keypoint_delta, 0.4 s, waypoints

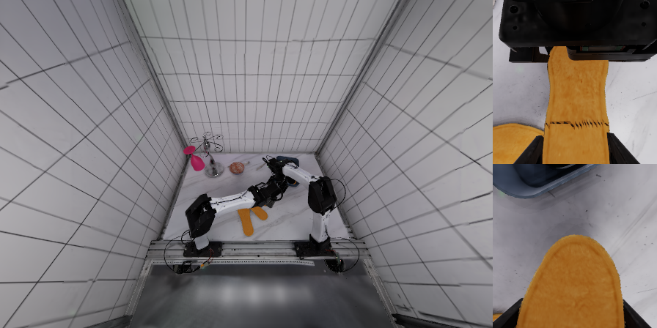R 198 810 462, 1 100 -3, 81 -2 -59, 79. L 133 753 377, 32 82 47, 81 1 -58, 56. Camera 888, 0 76 64, 100 0 0

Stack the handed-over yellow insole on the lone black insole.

R500501501531498478466500526 L499499500533497478471499522
